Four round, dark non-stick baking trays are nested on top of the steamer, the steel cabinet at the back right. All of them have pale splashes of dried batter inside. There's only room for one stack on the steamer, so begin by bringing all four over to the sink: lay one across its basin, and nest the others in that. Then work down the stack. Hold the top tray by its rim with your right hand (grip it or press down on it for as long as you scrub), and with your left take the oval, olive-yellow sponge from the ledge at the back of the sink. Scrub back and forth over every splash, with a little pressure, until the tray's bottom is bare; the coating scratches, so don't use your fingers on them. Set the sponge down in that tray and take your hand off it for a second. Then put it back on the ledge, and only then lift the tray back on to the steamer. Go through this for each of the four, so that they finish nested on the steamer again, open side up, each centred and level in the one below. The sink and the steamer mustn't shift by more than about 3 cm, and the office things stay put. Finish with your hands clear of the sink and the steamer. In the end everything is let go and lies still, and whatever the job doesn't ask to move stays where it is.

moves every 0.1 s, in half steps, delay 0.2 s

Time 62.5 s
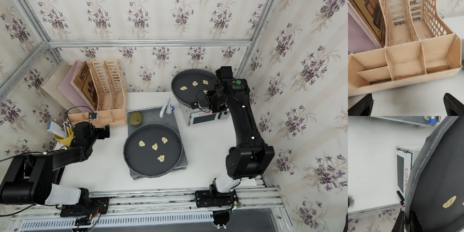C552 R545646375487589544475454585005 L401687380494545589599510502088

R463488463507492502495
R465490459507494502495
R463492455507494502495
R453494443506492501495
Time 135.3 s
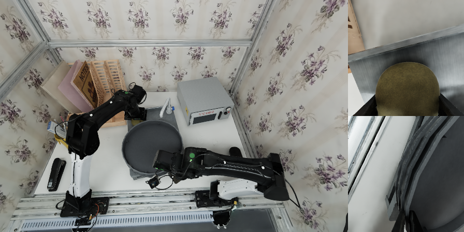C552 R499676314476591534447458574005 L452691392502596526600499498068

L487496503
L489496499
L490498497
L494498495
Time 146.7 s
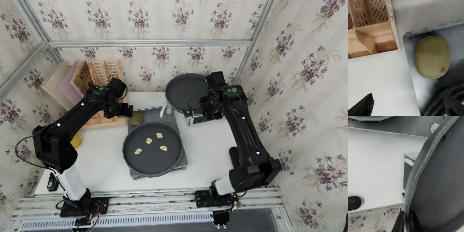C552 R542645372492589544475455586005 L436670382501594534600499500087

R511498557500500510495
R518496569500504513495
R512500551499502511495
R512504549497502510495
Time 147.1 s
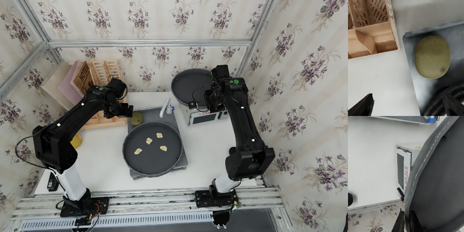C552 R547644380494589545478455586005 L436670382501594534600499500087

R512504551497502510495
R520502565499504511495
R513508546496502511495
R511532534493502511495
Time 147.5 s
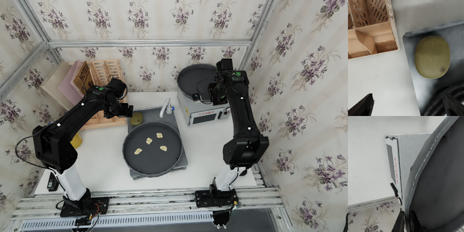C552 R552644391496588547483453587005 L436670382501594534600499500087

R505550529490500510495
R505558536493500511495
R497550535495500509495
R493552523496498511495
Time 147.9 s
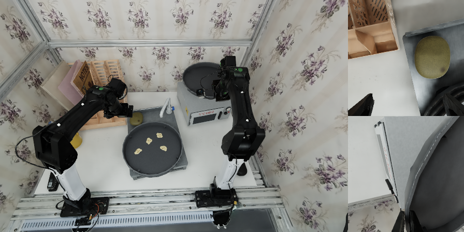C552 R557648397498590544487456589005 L436670382501594534600499500087

R485550509497496510495
R482552504497496510495
R482542499500496510495
R481522502505496509495
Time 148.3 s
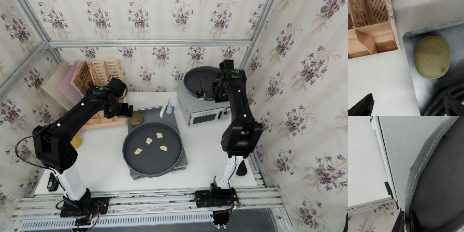C552 R559658400499592540488460591005 L436670382501594534600499500087

R481508502507496509495
R482500499509496511495
R482500496507496509495
R482500494506496511495
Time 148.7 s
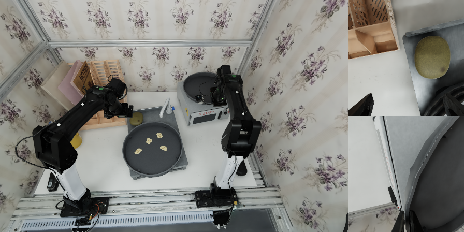C552 R559664401499592539488461591005 L436670382501594534600499500087

R482500494506496511495
R481494492506496511495
R483490491506496511495
R483484491506496511495
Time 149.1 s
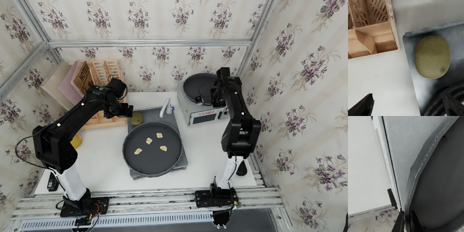C552 R559666401499592539488461591005 L436670382501594534600499500087

R481482489506496511495
R481484489506496511495
R481484489505496509495
R483486491505496509495
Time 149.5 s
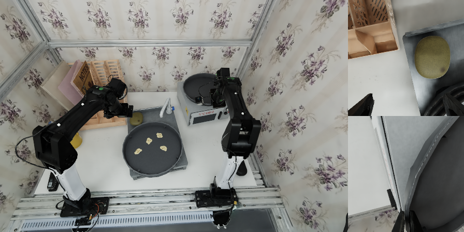C552 R558666401498592540488460591005 L436670382501594534600499500087

R486490495503496508495
R490500497
R494506499
R497506500
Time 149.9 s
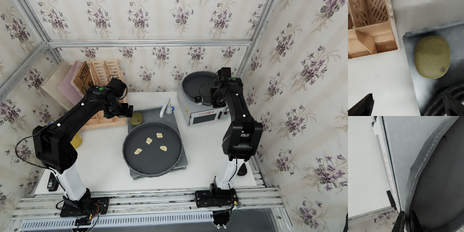C552 R557663400494590542488457590005 L436670382501594534600499500087

R500504500
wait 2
R503512500496500498495
R506522501493500498495
R506524501493500498495
R506530501492500499495
R507536499492502499495
R507538502493502498495
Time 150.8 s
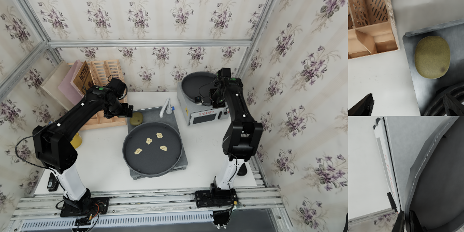C552 R556664399494591542488458590005 L436670382501594534600499500087

R507540502493500498495
R505536504
R505532506
R505528506
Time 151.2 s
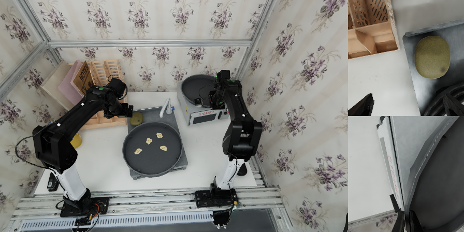C552 R556668399494592540488460591005 L436670382501594534600499500087

R506522505
R505518504
R505516504
R506514501
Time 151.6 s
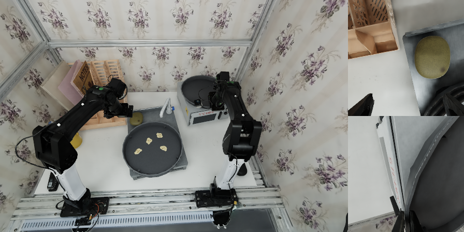C552 R556670399494591540488459591005 L436670382501594534600499500087

R506514501
R506514501
R504514502
R503514500
R502512499
